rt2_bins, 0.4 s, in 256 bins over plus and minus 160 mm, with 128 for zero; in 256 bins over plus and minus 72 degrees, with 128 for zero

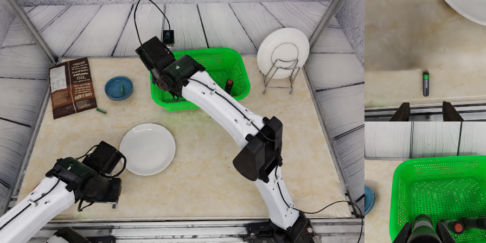R 494 -6 230, 76 -6 -64, -8 -100 0, 27. L 149 211 69, 5 -2 -100, -14 -99 1, 34. Camera -24 -5 800, 49 -3 -87, -8 -100 -1

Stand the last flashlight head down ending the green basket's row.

0 128 129 128 128 128 128 255 128 129 128 128 128 128 158
